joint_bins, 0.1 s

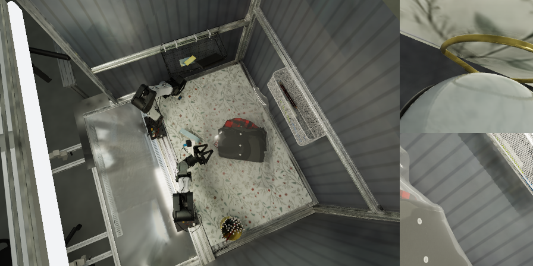R joints 72 87 26 73 60 -62, 238 -32 225, 97 21 9, 7 -62 78, 89. L joints 31 82 37 -32 -46 93, 150 536 61, -23 70 -67, -86 -47 -20, 94. Camera 103 -252 1375, 11 27 -96, 93 -37 0

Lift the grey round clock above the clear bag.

128 128 128 128 128 128 239 128 128 128 128 128 128 255
